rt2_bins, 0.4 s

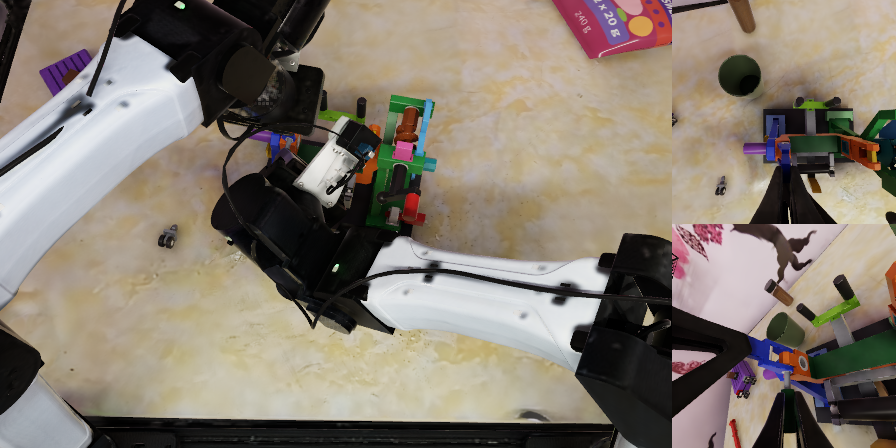R 331 77 145, 90 17 -40, -18 -69 -70, 11. L 370 76 198, 46 -11 -88, -22 -98 1, 7. Camera -2 12 712, 41 1 -91, 1 -100 -1

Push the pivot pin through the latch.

0 132 126 128 128 128 128 255 128 128 128 128 128 128 255
